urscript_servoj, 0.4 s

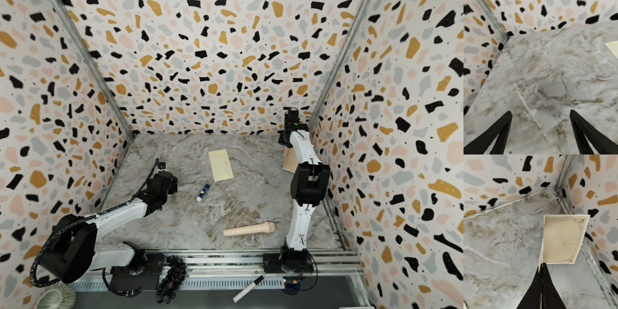R joints -4 121 113 -52 15 16, 524 -382 180, 48 -29 -83, -43 -90 7, 2. L joints -25 74 32 -1 -34 -13, 336 252 112, 78 25 -57, 16 -97 -19, 84. Camera -132 -58 884, 63 -2 -77, -1 -100 2
servoj([-0.0721, 2.1081, 1.9804, -0.9016, 0.2638, 0.2879]) # right
rq_move(251) # right
servoj([-0.4390, 1.2990, 0.5597, -0.0129, -0.5854, -0.2323]) # left
rq_move(28) # left

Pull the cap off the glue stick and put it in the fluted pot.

servoj([-0.1416, 1.8945, 1.5790, -0.5050, 0.1390, 0.5463]) # right
rq_move(255) # right
servoj([-0.5246, 1.4934, 0.8845, -0.4677, -0.4299, -0.3037]) # left
rq_move(53) # left
